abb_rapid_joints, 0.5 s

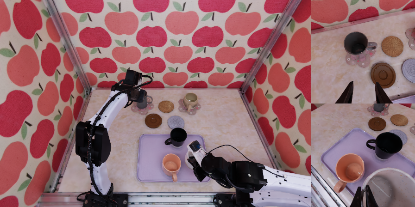R joints 75 49 39 -36 25 25, 135 -75 184, 57 50 -65, 64 -76 -2, 8. L joints -15 107 99 -43 -1 -2, 484 172 216, 61 -15 -78, -24 -97 0, 34. Camera -128 77 882, 64 0 -77, 0 -100 0
T_ROB_R: MoveAbsJ [74.9,48.8,39.1,-35.8,24.6,24.9], vmax, fine, tool0;
T_ROB_R: g_MoveTo 7.9;
T_ROB_L: MoveAbsJ [-15.5,106.8,99.1,-43.2,-1.3,-1.9], vmax, fine, tool0;
T_ROB_L: g_MoveTo 34.3;

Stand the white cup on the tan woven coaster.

T_ROB_R: MoveAbsJ [57.8,52.1,50.9,-34.6,13.1,11.4], vmax, fine, tool0;
T_ROB_R: g_MoveTo 0.0;
T_ROB_L: MoveAbsJ [-20.9,95.6,86.5,-51.0,-2.3,-4.1], vmax, fine, tool0;
T_ROB_L: g_MoveTo 34.7;
